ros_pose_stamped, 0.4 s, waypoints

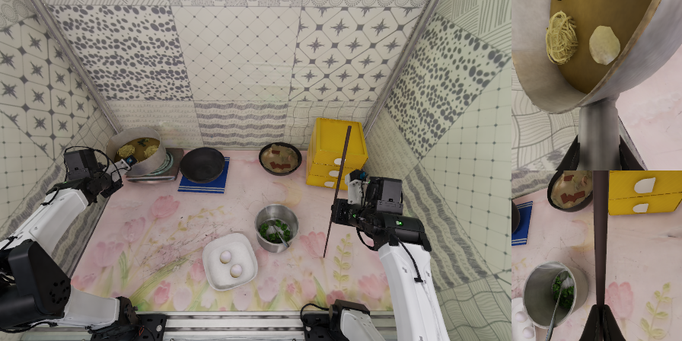R 274 -302 228, 62 19 -76, -4 -96 -28, 6. L 421 450 189, 68 32 -66, -42 -57 -71, 30. Camera -46 -58 800, 63 -1 -78, 0 -100 1
right_pose: {position: {x: 0.2742, y: -0.3015, z: 0.2283}, orientation: {x: -0.936, y: 0.067, z: -0.323, w: 0.125}}
right_gripper: {position: 0.0059}
left_pose: {position: {x: 0.4213, y: 0.4499, z: 0.1889}, orientation: {x: -0.842, y: 0.349, z: -0.278, w: 0.304}}
left_gripper: {position: 0.0302}

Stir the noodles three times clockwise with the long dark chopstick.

right_pose: {position: {x: 0.2871, y: -0.2498, z: 0.2819}, orientation: {x: -0.893, y: -0.042, z: -0.403, w: 0.196}}
right_gripper: {position: 0.0000}
left_pose: {position: {x: 0.3682, y: 0.4143, z: 0.2028}, orientation: {x: -0.809, y: 0.386, z: -0.319, w: 0.308}}
left_gripper: {position: 0.0000}
